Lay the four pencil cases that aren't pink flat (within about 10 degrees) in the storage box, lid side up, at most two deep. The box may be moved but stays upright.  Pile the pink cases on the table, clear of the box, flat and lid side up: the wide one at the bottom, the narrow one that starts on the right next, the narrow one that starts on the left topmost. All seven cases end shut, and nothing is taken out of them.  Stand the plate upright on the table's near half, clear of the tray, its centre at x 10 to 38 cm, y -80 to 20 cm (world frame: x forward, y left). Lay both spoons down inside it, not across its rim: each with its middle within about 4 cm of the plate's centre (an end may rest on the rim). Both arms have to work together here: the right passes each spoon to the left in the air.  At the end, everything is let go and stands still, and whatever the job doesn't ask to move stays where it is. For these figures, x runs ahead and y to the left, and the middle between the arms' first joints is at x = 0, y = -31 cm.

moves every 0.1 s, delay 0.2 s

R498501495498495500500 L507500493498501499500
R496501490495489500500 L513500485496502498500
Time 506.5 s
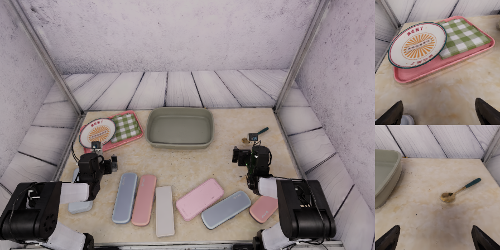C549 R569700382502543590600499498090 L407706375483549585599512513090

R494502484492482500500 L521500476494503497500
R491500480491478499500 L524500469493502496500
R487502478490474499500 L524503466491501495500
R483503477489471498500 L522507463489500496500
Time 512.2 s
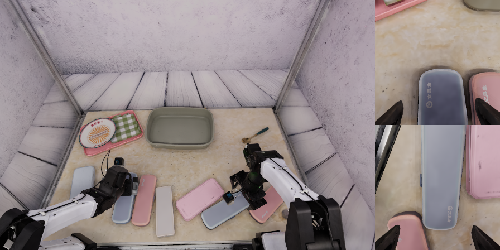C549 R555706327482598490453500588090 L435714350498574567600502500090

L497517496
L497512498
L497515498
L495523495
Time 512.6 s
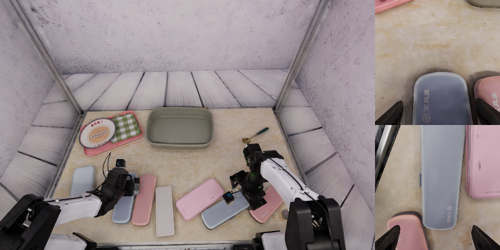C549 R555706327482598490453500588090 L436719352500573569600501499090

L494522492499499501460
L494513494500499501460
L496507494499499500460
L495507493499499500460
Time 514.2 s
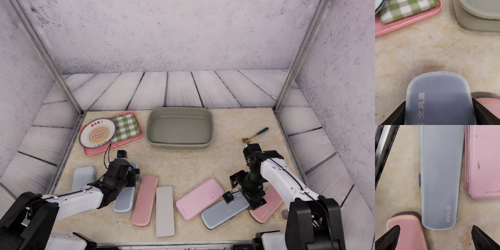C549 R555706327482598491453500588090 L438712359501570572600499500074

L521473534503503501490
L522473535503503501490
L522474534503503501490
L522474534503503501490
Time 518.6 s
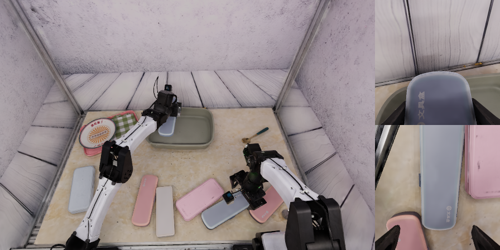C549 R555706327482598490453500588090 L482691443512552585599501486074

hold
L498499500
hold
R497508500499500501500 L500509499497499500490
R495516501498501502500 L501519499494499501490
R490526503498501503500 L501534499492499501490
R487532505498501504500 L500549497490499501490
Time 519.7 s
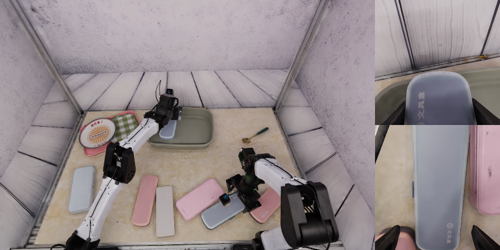C549 R552716327479597485452503588090 L482701443511557581599502485074

R498521501 L500545499496498499490
R499524499 L500542499
R499518499501500501460 L499530499499499499516
R499510501501500501460 L499518500500499499516
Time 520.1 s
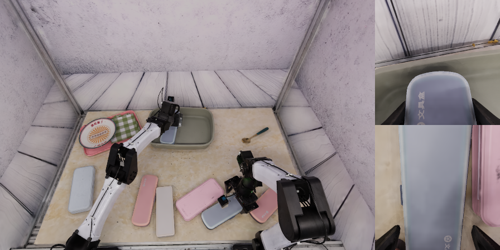C549 R552721328478597487453501588090 L482712443510562578599502485074

R498504503502500501460 L500508502501499498514
R498504503502500501460 L500506501
R498504503502500501460 L499509499
R499504503 L499510498
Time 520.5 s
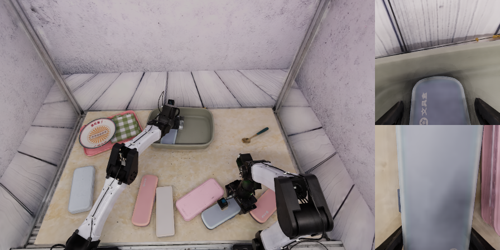C549 R552724327478597486453502588075 L482718443510562578599502486089

R499504503 L499511498
R498503502 L499508498
R501490500 L499488499500499500500
R503476499 L499468499501499500500
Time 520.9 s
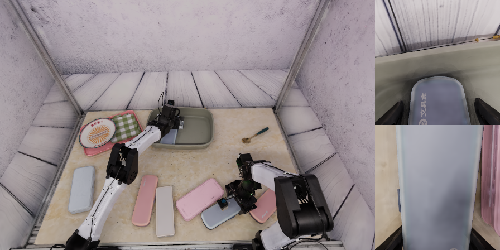C549 R552724327478597486453502588075 L482718443510561578599501486089

R501464504502503501490 L495457493502499500500
R498453507501506501490 L491445489503499500500
R491459515498513502490 L484443480503498499500
R486470519495520503490 L480441477505497498500
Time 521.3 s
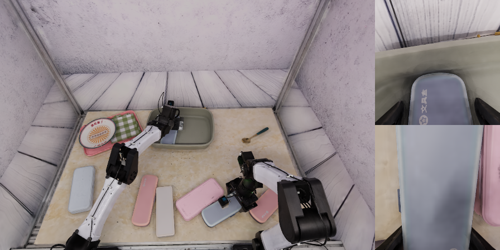C549 R552721328478597489453500588075 L482719442510563577599501486089

R483480522494525503490 L477449473504496498500
R480486524493528504490 L476457473504496498500
R479487528495529504490 L474464474503495498500
R479487533497531504490 L472467473502495498500
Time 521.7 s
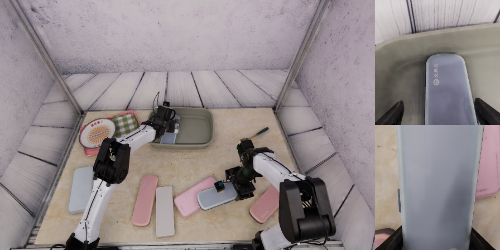C549 R548712338474596495469497595075 L476712430508567573599502487089

R478486537499531504490 L470466474502495498500
R478486539499531505490 L469465474502495498500
R478486540500531505490 L470465474502495498500
R478486540500531505490 L471467473502495498500
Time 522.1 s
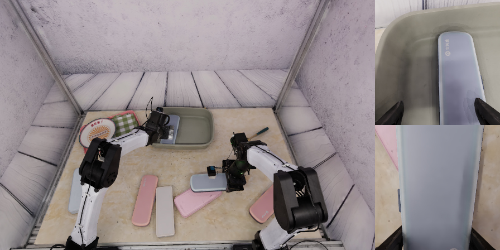C549 R542710347471596499497500600075 L468712418506571570599502490089

R478485540501531505490 L472471471501495499500
R478484542502531505490 L469476469499495499500
R479484543502531504490 L467479468498494500500
R480485544503532503490 L467480468498495500500
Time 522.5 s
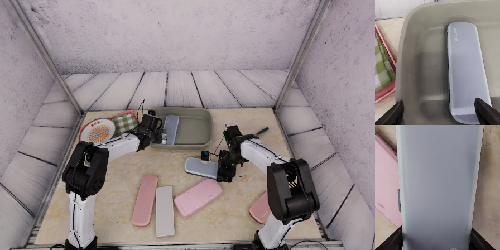C549 R536709358468595507525501597075 L461707407504573569600501493089

R481485545503532502490 L469480466498495500500
R483485545504532502490 L469481465497496500500
R484484547505532502490 L469483464496496500500
R484484548505533501490 L470484463496496500500
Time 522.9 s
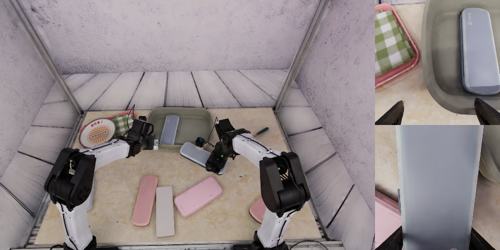C549 R528707369468593516550503586075 L452706396501575566600501497089

R484483548506533501490 L470486462496496500500
R484483548506533501490 L471487461495496500500
R485482547507533501490 L470488461495496500500
R486482548507533501490 L470489461495497500500
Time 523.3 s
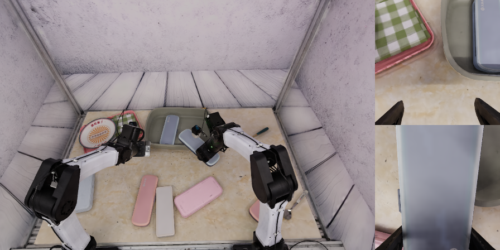C549 R522706380473593525573503569075 L444704385499578562600501501089

R487482547507533500490 L470490459494497500500
R487482546507533500490 L471491459494497500500
R489483543506533499490 L472492458493497500500
R490483541506533498490 L471494457493498500500
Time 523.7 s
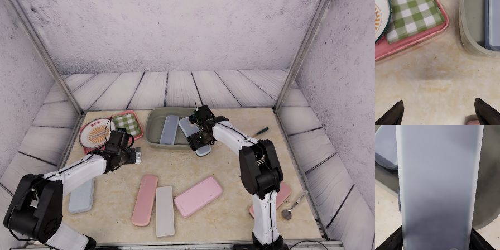C549 R515704393479591535589503546075 L435702374497581559600500505089

R492484539506533498490 L471495457493498501500
R493484537506532497490 L471496456492499501500
R497486528504528497490 L473496456492499501500
R501487521504523496490 L473496455492499501500
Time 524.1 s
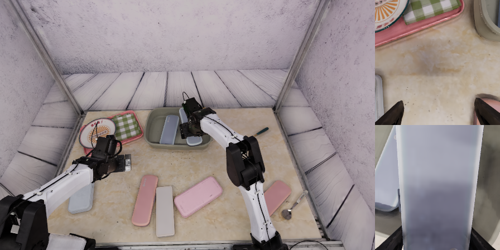C549 R507702406489590543598503520075 L427700362496584555600499510089

R508490509502517496490 L473498454492500501500
R511490502502511495490 L473498453491500501500
R511490500502507495490 L474499452491500501500
R508488503503505496490 L476500452491501501500
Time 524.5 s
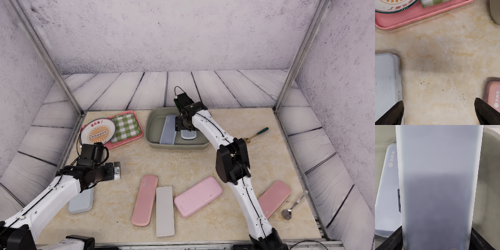C549 R504701413497589545600503502075 L418699351494586551599499514089

R506487505505504497490 L477501451490501500500
R505487506505504497490 L477501451490502500500
R505490505504503497490 L478501451490502500500
R503490504504502498490 L480502450490503499500
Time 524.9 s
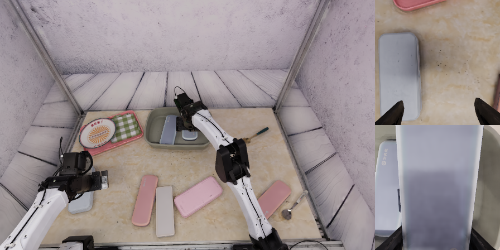C549 R506701412500590544600501498075 L409698339492588546598499519089

R501494502 L482502451490503499500
L485502453490504498500
L494503463492506498500
L497503468493507498500
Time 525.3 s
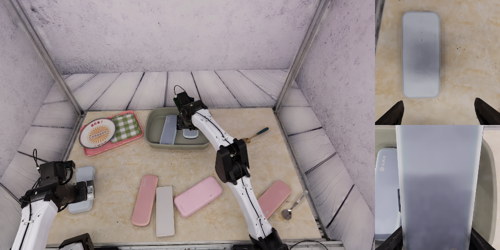C549 R507699413503588547600498496075 L399697327489591540597500525089

R499498501 L499503473494507498500
R499496501 L498503474495505498500
R499496501 L500502477496505498500
R499496500 L504501482497506498500
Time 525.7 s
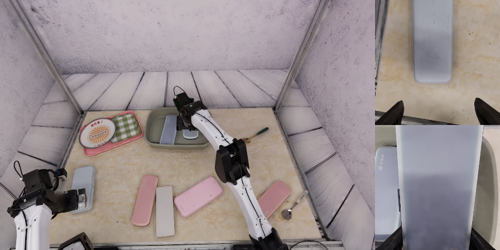C549 R507700413504588547600498496075 L395698319490593535597501525089

R499496500 L506504486497505498500
R500496500 L507507489498505498500
R500496500 L507508490498504498500
R500496500 L505508491499503499500
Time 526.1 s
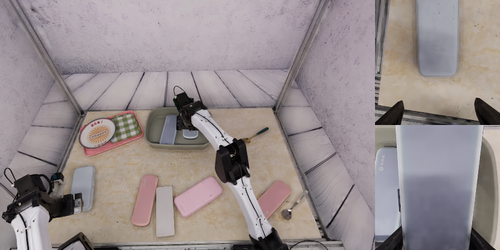C549 R507700413504588547600498496075 L393699316491594533597501524089

R500496500 L504506493
R500496500 L503505494
R500496500 L503501496
R500496500 L503499498
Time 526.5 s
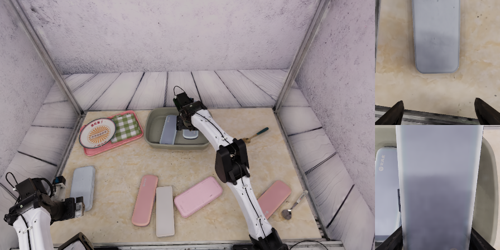C549 R507700413504588547600498496075 L394702314493595531597500522089

R500496500 L503497498
R500497500 L504498498
R500497500 L504498497
L504498497
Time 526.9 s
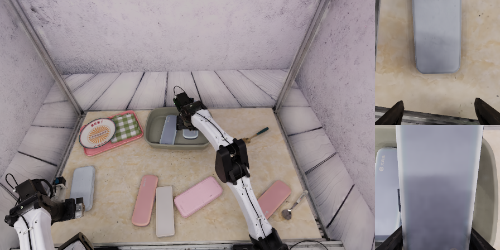C549 R507699413504588547600498496075 L393703313492595531598501522089

L504498497
L504500497
L504501497
L503501498
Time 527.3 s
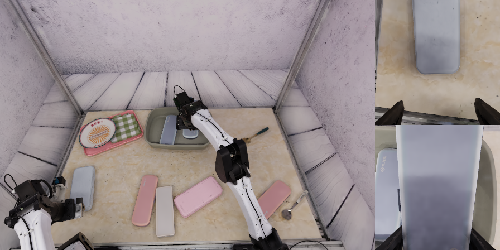C549 R507699413503588548600498496075 L394702313492594533598501521089

L501500498
L501500499
hold
hold
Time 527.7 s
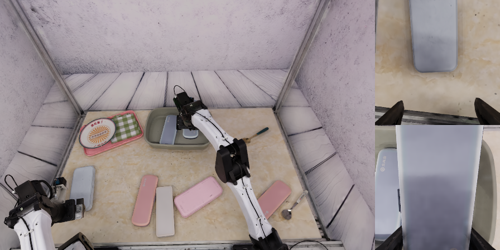C549 R507699413503588547600498496075 L394702313493594532598500520089

hold
R500509501498500500490 L498509503
R500518501497501500490 L497518506
R499528501495501500490 L494525511
R500542500492500500490 L489524518
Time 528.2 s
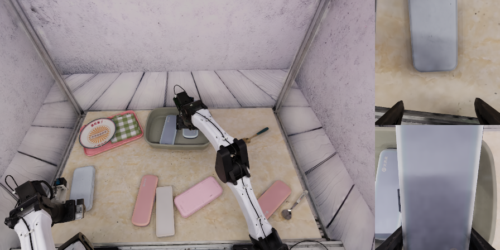C549 R506698413502588548600499496075 L395704312494595532598500520089

R500556500490500499490 L488524519503499502500
R501568499489501499490 L488525517504498503500
R502570500490501499490 L491521514504498503500
R502566499492501499490 L492516513505499504500
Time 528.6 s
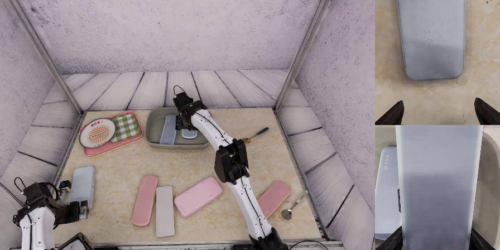C549 R505700413501589546600501497075 L394712314496596529598498520089

R502560499494501499490 L489508520505499504500
R502558500496501499490 L487504524504499503500
R503548500496501499516 L486499525503499503500
R503540500496501499516 L485493525504498504500
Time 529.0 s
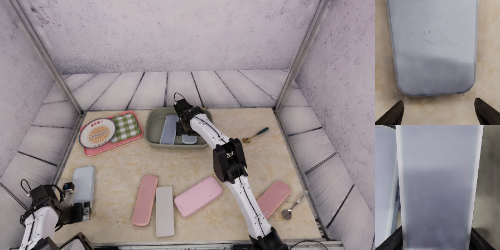C549 R505713413501591541600500497075 L393720316496595529598498520089

R503532500497501499515 L484490529505498505500
R505532498496502498500 L485494531504498505500
R506518496496502497500 L488497524503498504489
R506504495496501497500 L489496516503497504489
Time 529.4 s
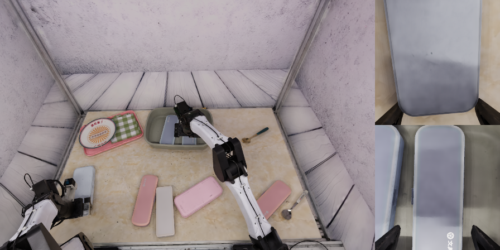C549 R504716414500591542600502498089 L392721321497595530598497519089

R506496495497501497500 L490495511503497504490
R506484496500501497500 L491495509503498504491
R506477495501501497500 L491495509502498504491
R505468489503501496500 L495486506502498504490
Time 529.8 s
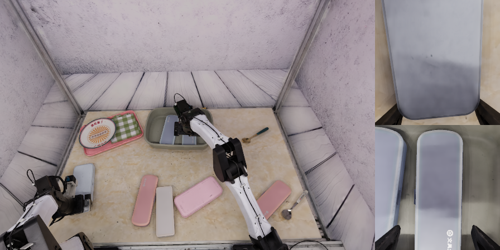C549 R504713414499590543600502497089 L391721324497595530598497520088

R502455486506501497500 L501478501502499503490
R499456476506500498500 L510472508502500502490
R494468466505500498500 L519471514
R490488460503499498500 L527478520499501500490
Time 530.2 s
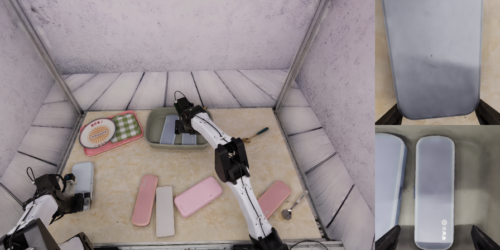C549 R506705412501590544600501497089 L391718325494595532598499520088

R489500460502499498500 L529484521499499500490
R490505462503500498500 L529487521
R490503464504500499500 L527488523499496500490
R490499465504501500500 L525487526500496501490
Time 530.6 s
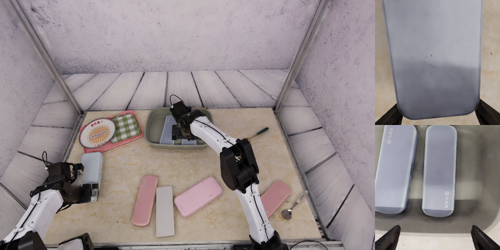C549 R503701398501590544600499500089 L401711333496594534599499513088

R489497465505501500500 L524486528501496501490
R490497464505501500500 L525486528501496501490
R492500462504501499500 L525486528501497501490
R492501462503501499500 L525486528501497502490
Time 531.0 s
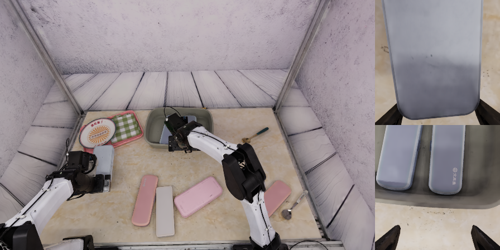C549 R500702384500589545600499502089 L412708341498594533599499510088

R493502463503501499500 L525487528501497502490
R494503462503501499500 L526488528501497502490
R495503461503501499500 L525489529501498502490
R494503461503501499500 L526490529
